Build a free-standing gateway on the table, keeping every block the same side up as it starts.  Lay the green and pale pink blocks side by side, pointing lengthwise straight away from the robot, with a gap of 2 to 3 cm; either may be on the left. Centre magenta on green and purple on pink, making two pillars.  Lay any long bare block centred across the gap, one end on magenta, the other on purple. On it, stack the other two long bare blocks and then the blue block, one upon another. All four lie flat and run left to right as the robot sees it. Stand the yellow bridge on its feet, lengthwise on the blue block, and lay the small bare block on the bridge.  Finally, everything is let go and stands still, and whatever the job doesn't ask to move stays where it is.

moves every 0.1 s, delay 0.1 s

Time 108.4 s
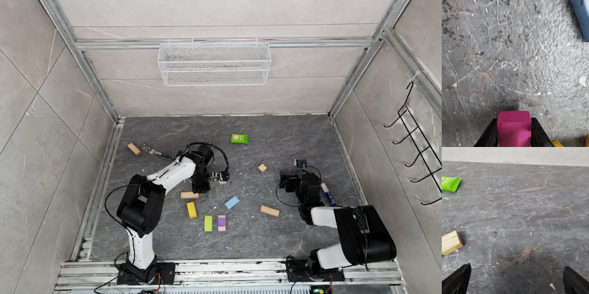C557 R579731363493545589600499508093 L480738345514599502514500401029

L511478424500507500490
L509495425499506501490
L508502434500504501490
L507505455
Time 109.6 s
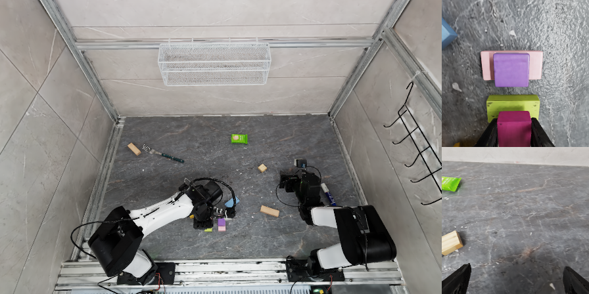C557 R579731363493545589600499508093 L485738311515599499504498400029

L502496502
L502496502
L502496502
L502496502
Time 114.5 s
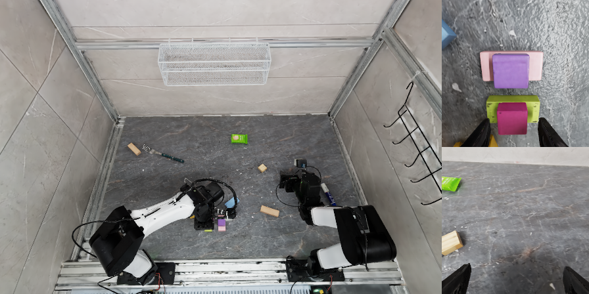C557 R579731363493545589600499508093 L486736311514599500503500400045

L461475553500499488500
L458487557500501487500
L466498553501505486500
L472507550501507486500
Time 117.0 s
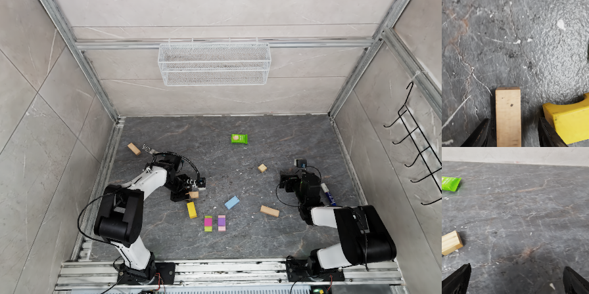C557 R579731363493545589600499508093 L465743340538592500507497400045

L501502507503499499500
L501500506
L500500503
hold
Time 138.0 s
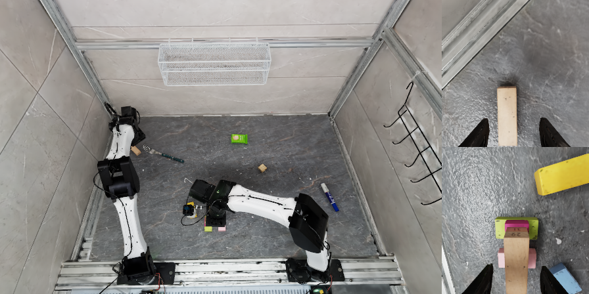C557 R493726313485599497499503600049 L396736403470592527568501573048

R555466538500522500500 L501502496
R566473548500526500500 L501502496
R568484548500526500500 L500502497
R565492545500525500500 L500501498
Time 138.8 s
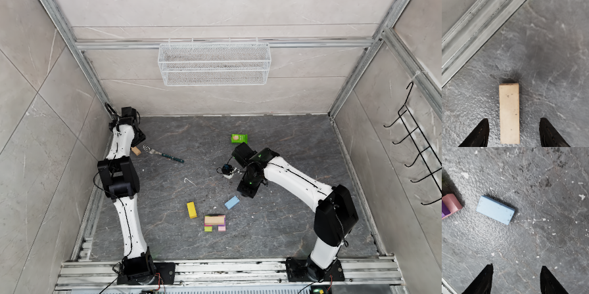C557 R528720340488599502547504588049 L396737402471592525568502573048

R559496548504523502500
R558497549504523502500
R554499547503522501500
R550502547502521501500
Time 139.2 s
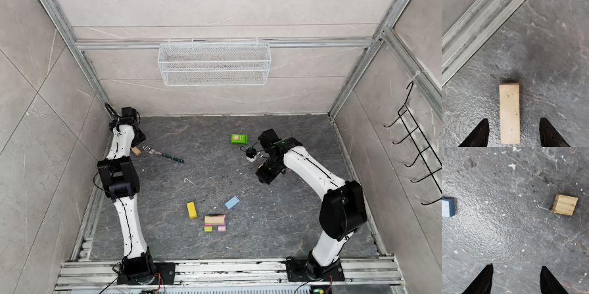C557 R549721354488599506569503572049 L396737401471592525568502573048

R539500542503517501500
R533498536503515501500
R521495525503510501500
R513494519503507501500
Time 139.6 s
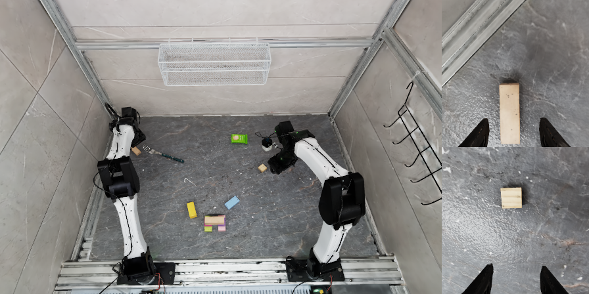C557 R562724365490599508581504558049 L396737401471592525568502573048

R507493512503503501500
R504493510503502501500
R504493509503502501500
R503493509503502501500
R503493509503502501500
R503493508503501500500
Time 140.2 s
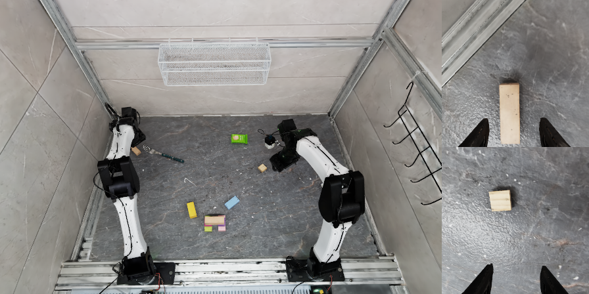C557 R563724367490599509583503555049 L396737401471592525568502573048

R503494507
R502496505
R501498502
hold
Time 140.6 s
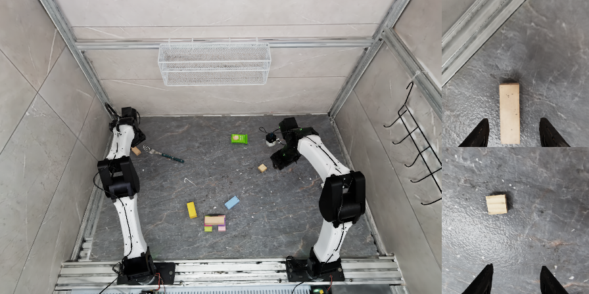C557 R564722369490599511584503555049 L396737401471592525568502573048

hold
hold
L497504499
L494509498501499500500
L495514499
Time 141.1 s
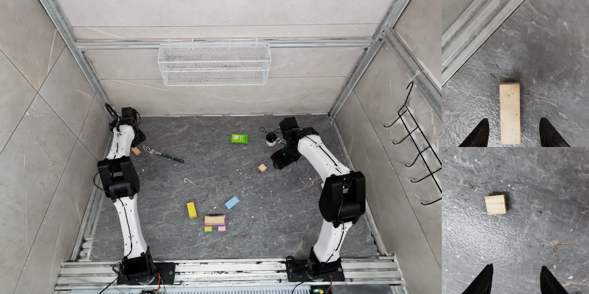C557 R564722369490599512584502554049 L396738401471593524568503573048

L494512502503499500500
L494508506505499501500
L494506508505499501500
L494502508505499501500
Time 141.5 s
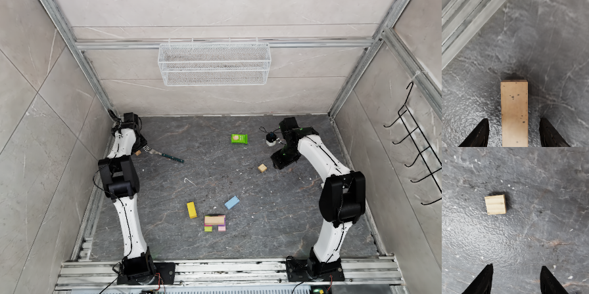C557 R564722369490599512584502554049 L396745399472593522568504574048

L495498507504499501500
L495497506503499501500
L495497504
L495497504
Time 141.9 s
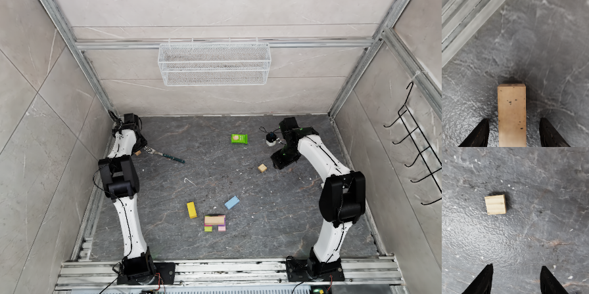C557 R564722369490599512584502554049 L396746400471593523568503574048

L495498504
L495498503
L496498503
L497498502
L499499502
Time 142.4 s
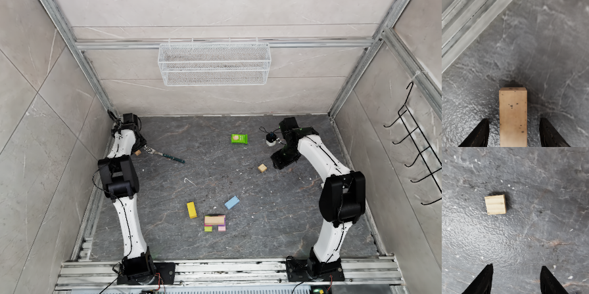C557 R564722369490599512584502554049 L395745400471593524567502574048

L500499502
L500499501
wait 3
L500499501500500500460
L500499501500500500460
L500499501500500500476
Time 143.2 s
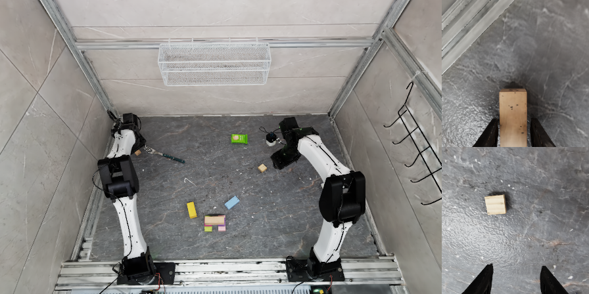C557 R564722369490599512584502554049 L395745401471592525567501574027

L500502499499500500484
L500502498499500500483
L500503498499500500484
L500497498
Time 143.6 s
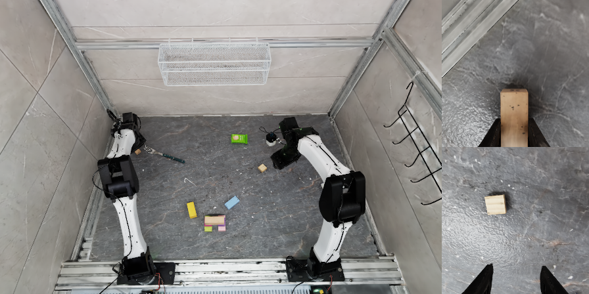C557 R564722369490599512584502554049 L395744401470592525567501574023

L500491498
L500471498
L500453499500501500490
L515446485499513500490
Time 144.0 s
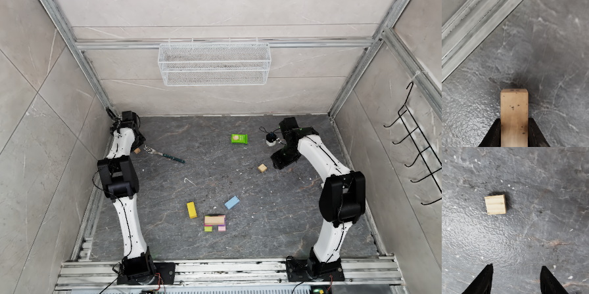C557 R564722369490599512584502554049 L395740402470592526567501574023

L531450468498525500490
L549463450496535499490
L558468452499541499490
L565475460503544498490
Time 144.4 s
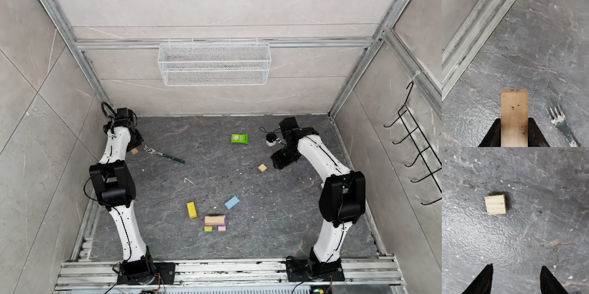C557 R564722369490599512584502554049 L401726390475593527579504561023

L567483463504546498490
L566489461504546498490
L565491459504545498490
L566491458504545498490
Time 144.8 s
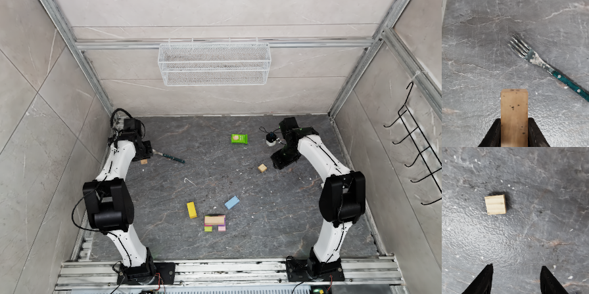C557 R564722369490599512584502554049 L419721374489593534597503524023

L566492457503545497490
L567495455503545497490
L566498452502545497490
L566501449501545497490
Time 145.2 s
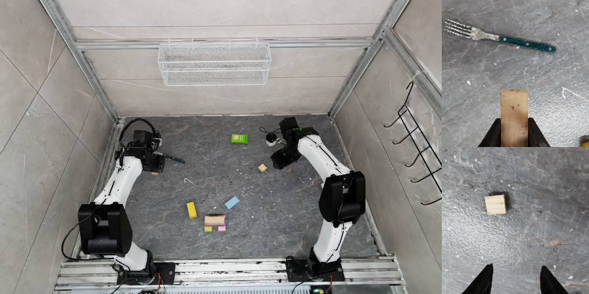C557 R564722369490599512584502554049 L436718359504593537598503482023

L566502447500545497490
L565505444499544497490
L564507442498544498490
L563508440497543498490
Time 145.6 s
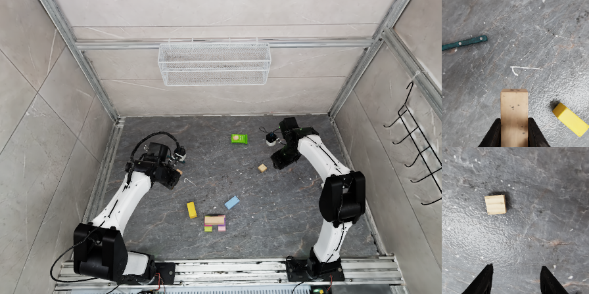C557 R564722369490599511584502554049 L453717347518592535585504447023

L562509440497543498490
L560511439497542497490
L559513439496542497490
L556515440496540498490
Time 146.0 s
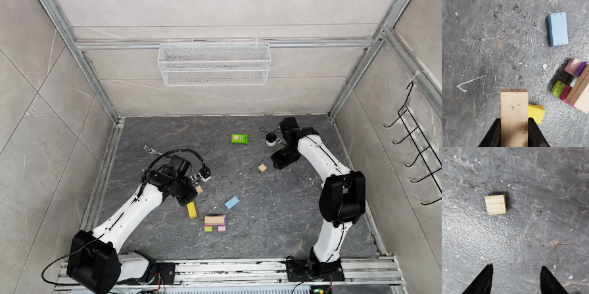C557 R564722369490599511584502554049 L474718330531593522550504414023

L554516442496539498490
L541522453496532498490
L531526464496526498490
L517526478496517498490
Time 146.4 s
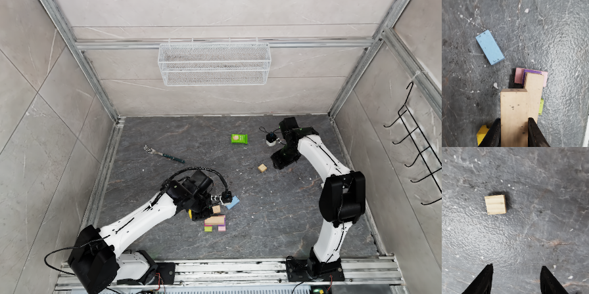C557 R564722369490599511584502554049 L488720316536593510518504402023

L511523487497510498490
L508517490497507497490
L507514491497505497490
L506510490496505497490
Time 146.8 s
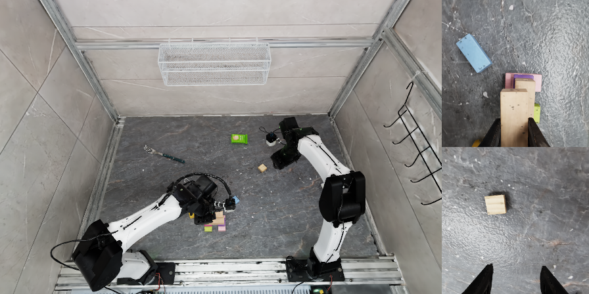C557 R564722369490599511584502554049 L491726314536593506508504400023

L505509490496504498490
L504509489495504498490
L504509489495504498490
L503508490496504498490
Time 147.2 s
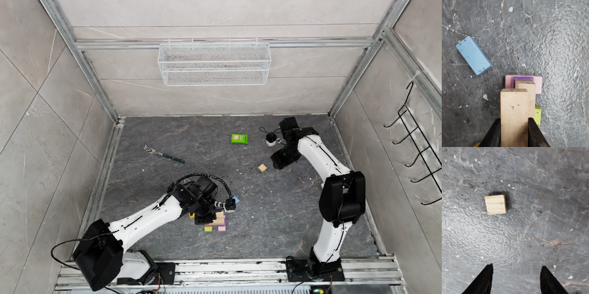C557 R564722369490599511584502554049 L492727313537593506507503400023

L503505493497503499490
L502501497
hold
hold
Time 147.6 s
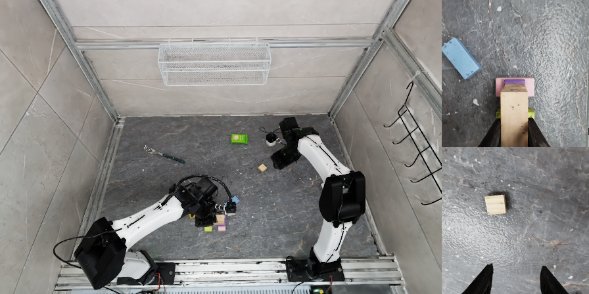C557 R564722369490599511584502554049 L492728311538592502504500400023

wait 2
L500501501
L500503501
L500503501
L500504501
L499504500500499500526
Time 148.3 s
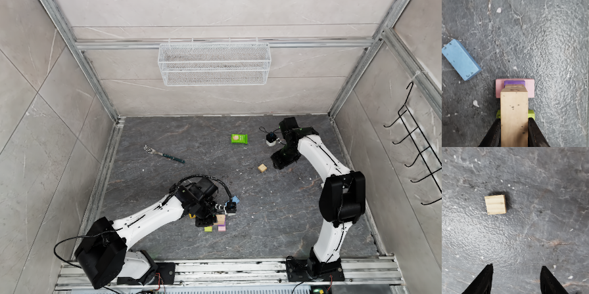C557 R564722369490599511584502554049 L493729311539592501503500400023

L498504500500499500526
L498504499500499501521
L498503499
L498502500
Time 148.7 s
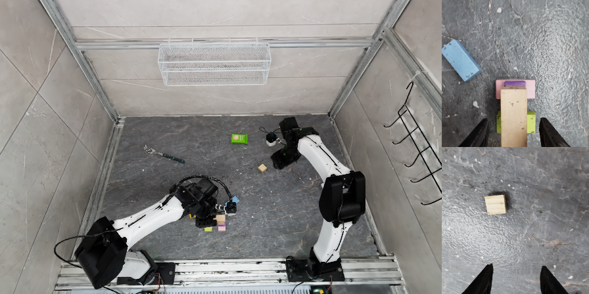C557 R564722369490599511584502554049 L493729312539592502503500400048

L498501500
L499496500
L499490500
L499473500
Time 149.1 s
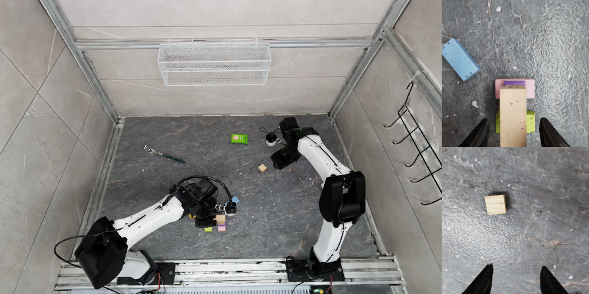C557 R564722369490599511584502554049 L493729311539592501503500400048

L500456501501498501500
L514453519501487504500
L524460533501477508500
L530493543497468513500
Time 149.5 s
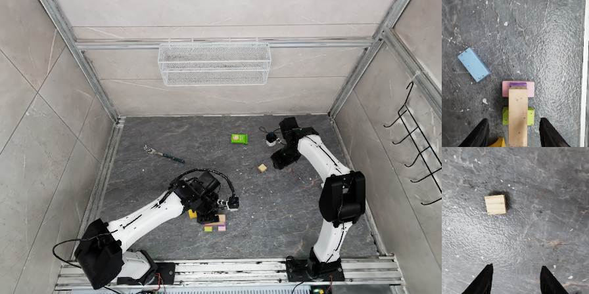C557 R564722369490599511584502554049 L496719314539592504507501400048

L529522547495463516500
L520542541494462517500
L517544536496462515500
L511536527498467510500
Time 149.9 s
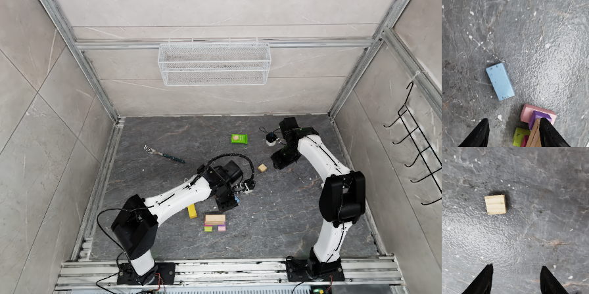C557 R564722369490599511584502554049 L506724325525597507533498406048

L508528521501472507500
L504516515502480504500
L504508512503487502500
L504501510504493500500
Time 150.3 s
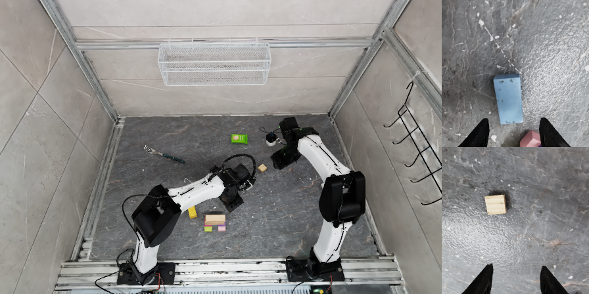C557 R564722369490599511584502554049 L509737329512599507558498419048

L503497509504496500500
L502497507503497501500
L500497505502498502500
L500497505502498502500
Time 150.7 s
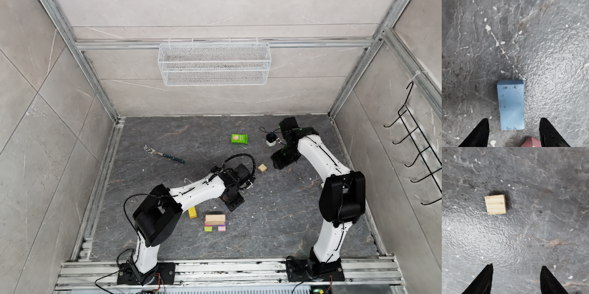C557 R564722369490599511584502554049 L510738330513599508561499421048

L500497505502498502500
L500498504
L499499502
L498500500
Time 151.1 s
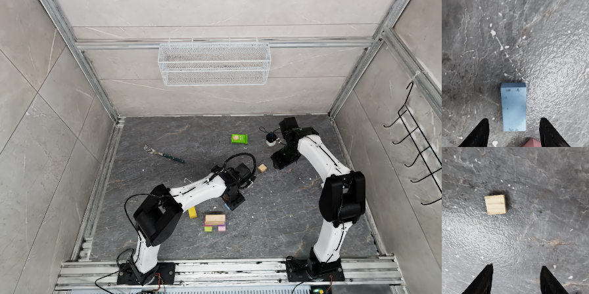C557 R564722369490599511584502554049 L510737331512599510562501422048

L498500500
hold
hold
hold
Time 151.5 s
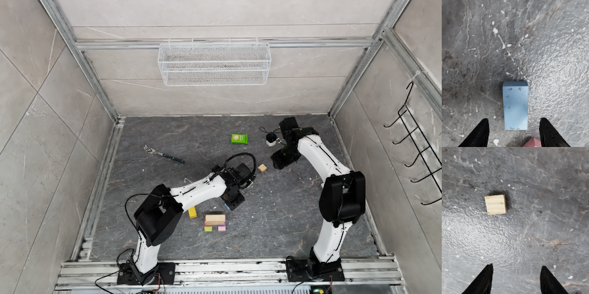C557 R564722369490599511584502554049 L510737331511599510563501422048

hold
L502504501
L504509501
L504514501
L504516502
L503516501
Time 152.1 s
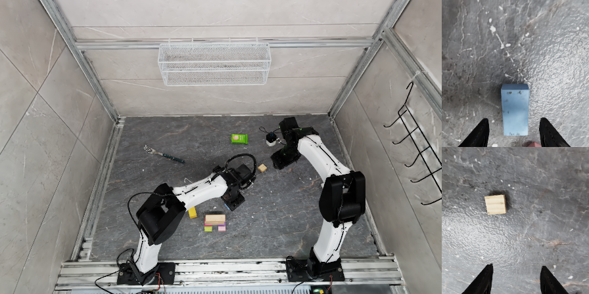C557 R564722369490599511584502554049 L510740332510599509563501422048

L501518500
L499516498
L499512498
L499507498
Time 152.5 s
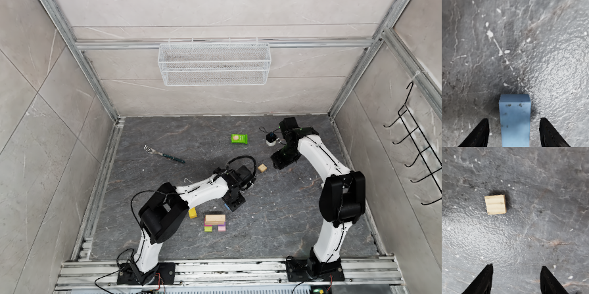C557 R564722369490599511584502554049 L511743332511599510563501422048

L498506498
L498506497
L498506497
L498505497
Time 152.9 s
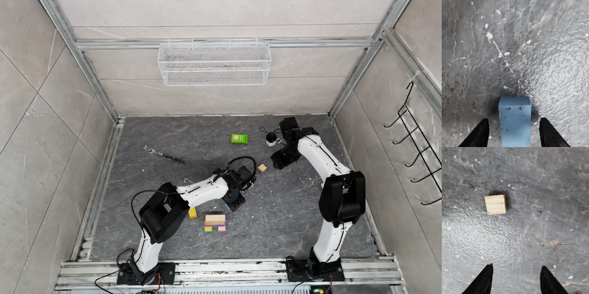C557 R564722369490599511584502554049 L511744332511599510563501422048

L499502499
hold
hold
hold
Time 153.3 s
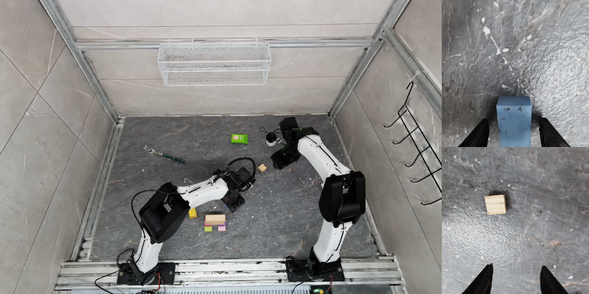C557 R564722369490599511584502554049 L511745332511599510563501422048

L500500500500499500460
L500500499500499500460
L500500500500499500478
L499500500500500500481
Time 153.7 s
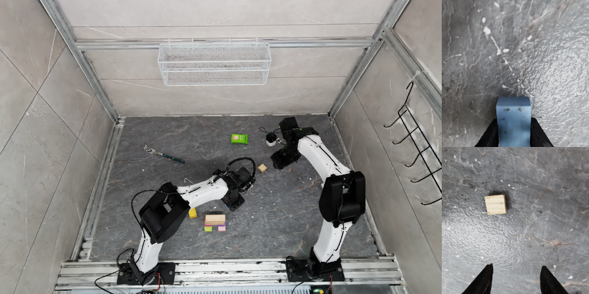C557 R564722369490599511584502554049 L511745332511599510563501422028

L499500500500500500481
L500500499500500500481
L500495499
L499491499
L499475499500501500490
L499460499500502500490
L494436492500513499490
L491417487502524497490
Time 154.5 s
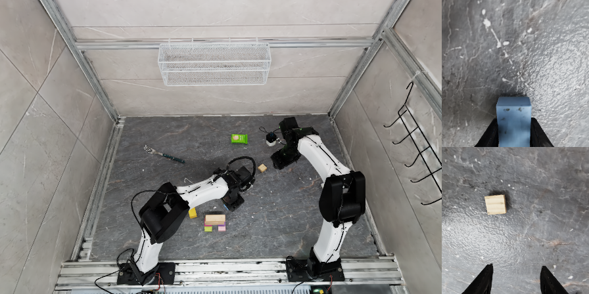C557 R564722369490599511584502554049 L510742331509599508563501422028

L479413472502532497490
L468420459500536498490
L458447447499538500490
L453471439497539502490
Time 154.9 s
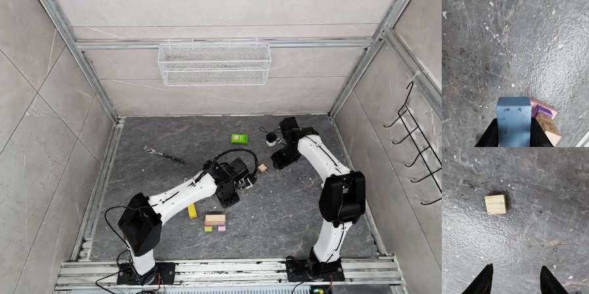C557 R564722369490599511584502554049 L504718326515598510541503409028

L462501450497534503490
L478518467497529502490
L493520486498520500490
L502515495500513497490
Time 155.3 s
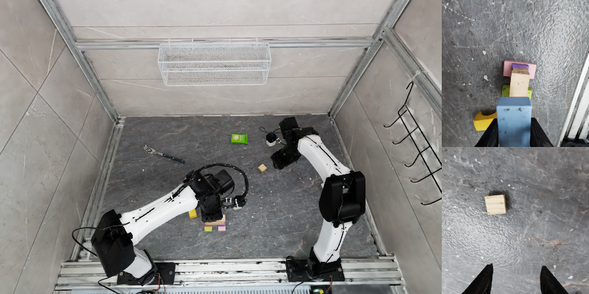C557 R564722369490599511584502554049 L491718312512599503512501401028

L507504500501507495490
L507501501501505495490
L506497500500503496490
L505496500500503496490
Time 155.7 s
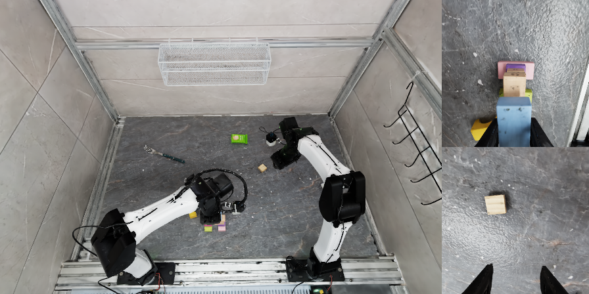C557 R564722369490599511584502554049 L491722311512599502506502400028

L504496499499502497490
L504496498499502497490
L503496498499502497490
L503496499499502498490
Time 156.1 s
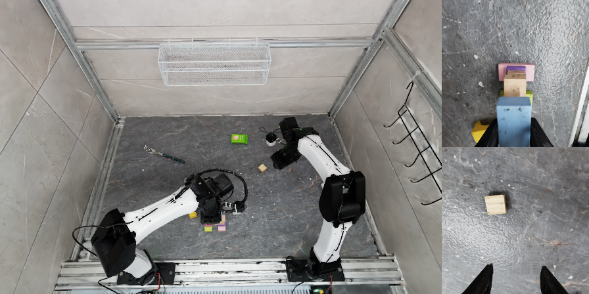C557 R564722369490599511584502554049 L492722311513599502505501400028

L502496500
L501496500
L501497501
L501497501
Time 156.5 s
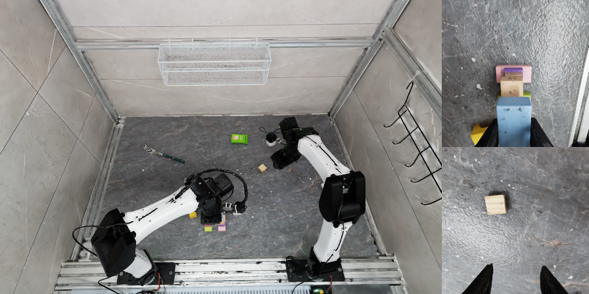C557 R564722369490599511584502554049 L492722311514599501503500400028

L501497501
L501497501
L501497501
L500497501
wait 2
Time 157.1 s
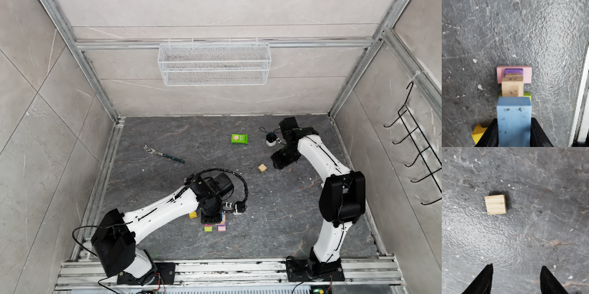C557 R564722369490599511584502554049 L493721311515599501503501400028

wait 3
L500503501
L500506502
L500509502500499500490
L500511502
L499514501
